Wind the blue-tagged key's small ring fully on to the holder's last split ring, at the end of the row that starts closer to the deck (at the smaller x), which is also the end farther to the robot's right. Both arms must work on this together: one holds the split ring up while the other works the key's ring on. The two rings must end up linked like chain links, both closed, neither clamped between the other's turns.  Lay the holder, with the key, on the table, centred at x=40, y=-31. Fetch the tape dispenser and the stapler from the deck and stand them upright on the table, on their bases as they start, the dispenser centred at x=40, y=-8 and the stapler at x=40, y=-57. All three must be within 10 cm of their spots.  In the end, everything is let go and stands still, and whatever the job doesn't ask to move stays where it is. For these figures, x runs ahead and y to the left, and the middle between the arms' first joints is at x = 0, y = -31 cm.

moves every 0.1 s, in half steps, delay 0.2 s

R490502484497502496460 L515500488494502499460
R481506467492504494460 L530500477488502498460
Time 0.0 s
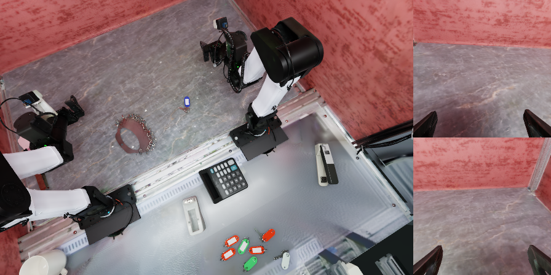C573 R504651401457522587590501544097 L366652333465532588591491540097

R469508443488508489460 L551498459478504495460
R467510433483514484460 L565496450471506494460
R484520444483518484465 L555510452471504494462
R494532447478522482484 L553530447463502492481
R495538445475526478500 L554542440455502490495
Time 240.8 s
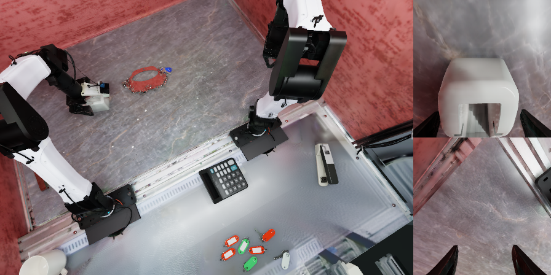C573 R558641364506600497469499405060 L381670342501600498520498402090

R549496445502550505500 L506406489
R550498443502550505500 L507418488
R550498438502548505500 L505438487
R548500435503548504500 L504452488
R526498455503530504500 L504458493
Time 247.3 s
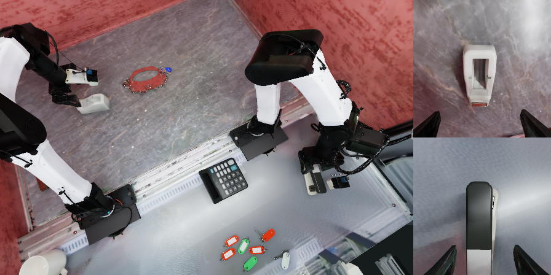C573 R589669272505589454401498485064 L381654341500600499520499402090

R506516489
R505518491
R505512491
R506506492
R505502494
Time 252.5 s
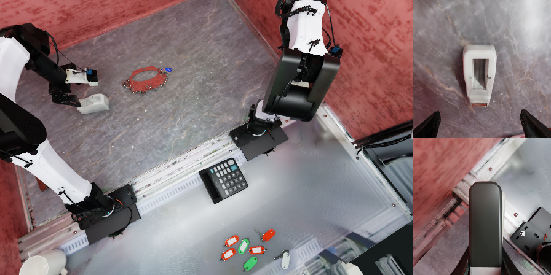C573 R576641348546587483468498405026 L381654341500600499520499402090

R459490557504470502490
R453490559504468502490
R456488554501470503490
R451490555501468503490
R446492555501466503490
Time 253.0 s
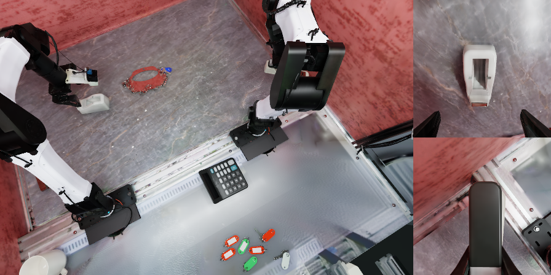C573 R568642360549587494490499400026 L381654341500600499520499402090

R446492551501466503490
R442492551501466503490
R436492552501466503490
R436492548501466503490
R434494549501466503490
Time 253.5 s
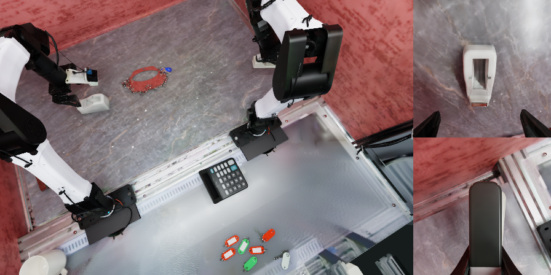C573 R558644370549587505512499401026 L381654341500600499520499402090

R430496547501466503490
R428496546501466503490
R422498545501466503490
R420498544501466503490
R417496542503466504490
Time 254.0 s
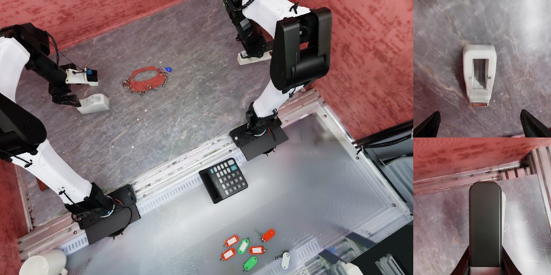C573 R544646379547587516533499406026 L381654341500600499520499402090

R415498541503466504490
R412500538501466503490
R411502537501464503490
R436498527501474503490
R435500525501476503490
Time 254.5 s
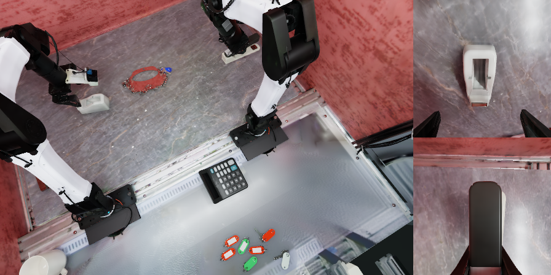C573 R528650386543587526554499416026 L381654341500600499520499402090

R428502525501474503490
R410506529501468503490
R429502524501476503490
R431504525501476503490
R428508525501476503490
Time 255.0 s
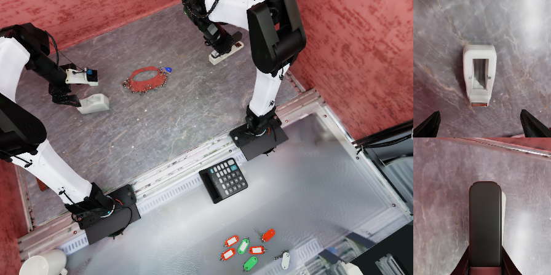C573 R517653389538587532566499425026 L381654341500600499520499402090

R412516526501472503490
R429510519500476504490
R432516521500478504490
R433520524500480504490
R427528527500478504490
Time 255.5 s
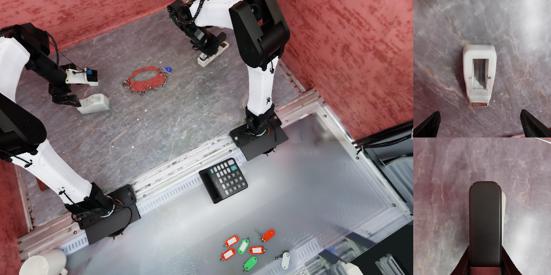C573 R504659393534586537576498435026 L381654341500600499520499402090

R436522518500480504490
R449520516502484505490
R459516514501488507490
R463520514499490506490
R468522510498492504490
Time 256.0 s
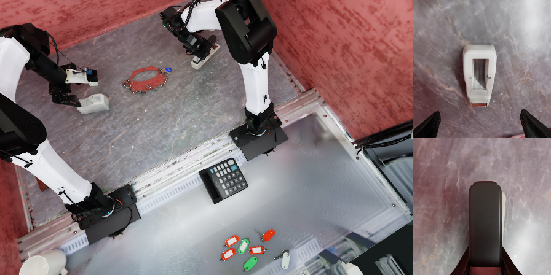C573 R496666396530586540582498442026 L381654341500600499520499402090

R469518507498492504490
R473508504498492504490
R476504503498494504490
R479506500498494504490
R482512500498496504490
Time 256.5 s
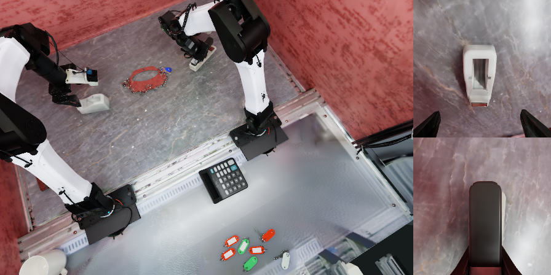C573 R494670398529586541583499444026 L381654341500600499520499402090

R483514498498496504490
R486514497496496503490
R489510494495496502490
R489506494495496502490
R490502493495496502490
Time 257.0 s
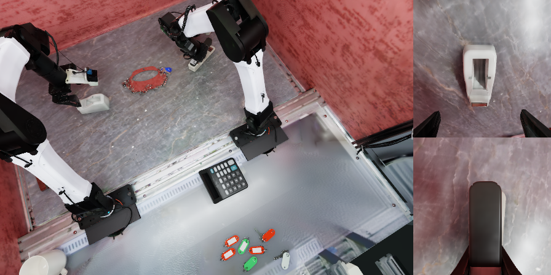C573 R492672399528586542583500445026 L381654341500600499520499402090

R490502493495496502490
R490502493495496502490
R492502494496496500490
R494502495
R495500497
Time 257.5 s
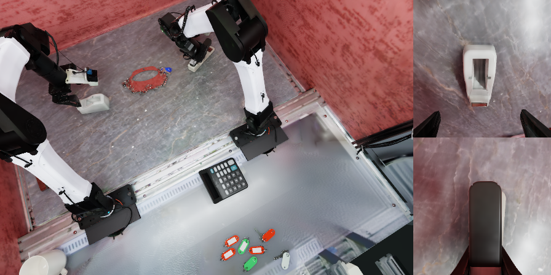C573 R492673399527587542584500445026 L381654341500600499520499402090

R496496500
R499496502
R499494502
R499496502
R499496502
R499496502
hold
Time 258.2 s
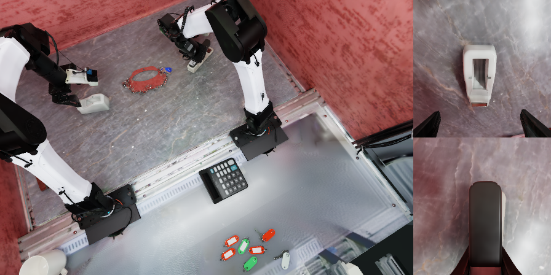C573 R491673398527587541584500446026 L381654341500600499520499402090

hold
hold
hold
R500500500500500500540
R500500500500500500540
R500500500500500500536
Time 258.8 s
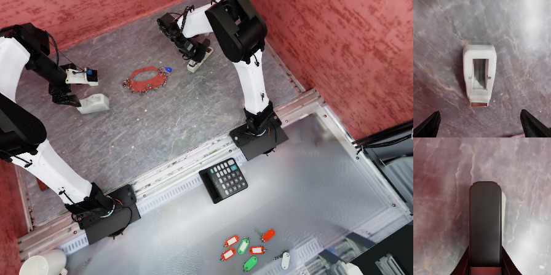C573 R491673398527587541584500446030 L381654341500600499520499402090

R503502499500500500507
hold
hold
hold
R503502499
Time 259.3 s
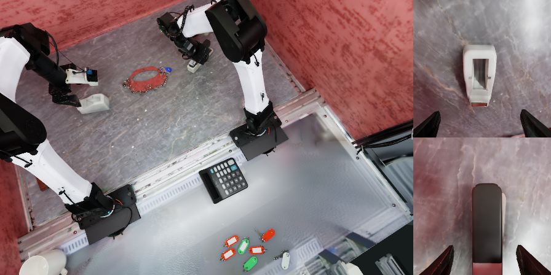C573 R491673399526587542584500446070 L381654341500600499520499402090

R503488499
R503472499
R504442497
R500414500
R499394502
R503392499
R508416493
R512440490
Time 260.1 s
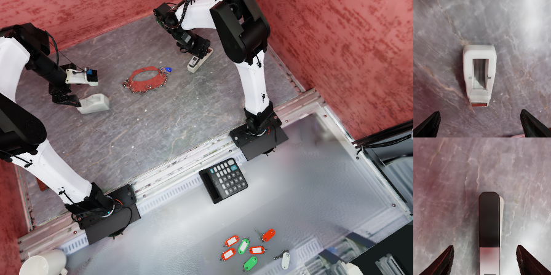C573 R490663399526587542584501447070 L381654341500600499520499402090

R514464491
R511474492
R509478496
R504478500
R504478502
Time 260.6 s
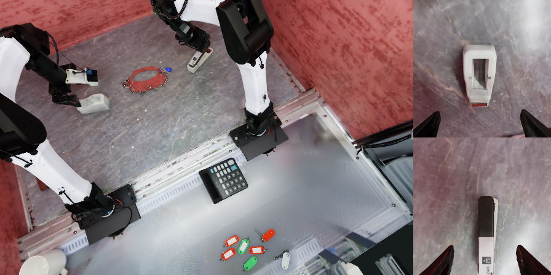C573 R490656398527587541585499447070 L381654341500600499520499402090

R501478503
R501478503
R499484502
R502492501
hold
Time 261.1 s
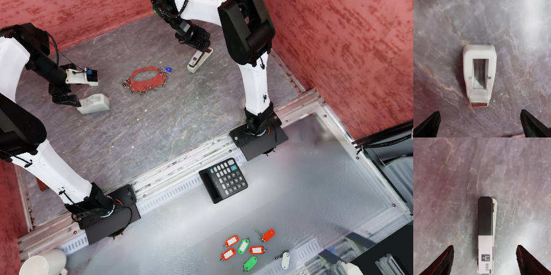C573 R490653398526587542585500447070 L381654341500600499520499402090

hold
hold
hold
hold
hold
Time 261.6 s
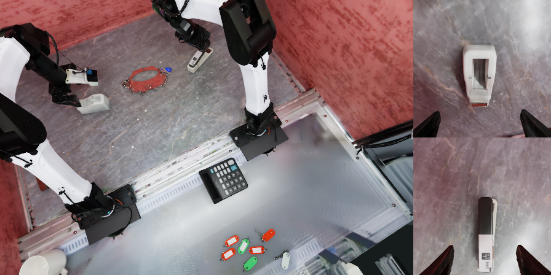C573 R490653398526587542585500447070 L381654341500600499520499402090

hold
hold
hold
hold
hold
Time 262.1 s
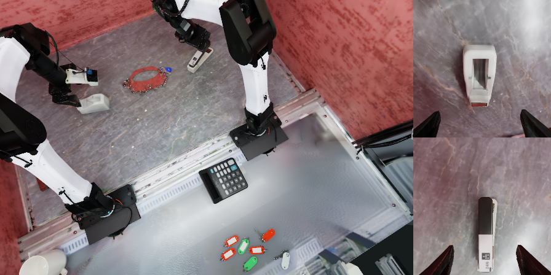C573 R490653398526587542585500447070 L381654341500600499520499402090

hold
hold
hold
hold
hold
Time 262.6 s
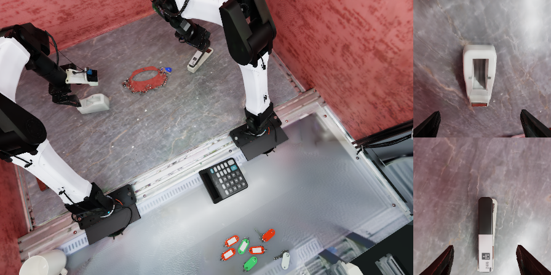C573 R490653398526587542585500447070 L381654341500600499520499402090

done
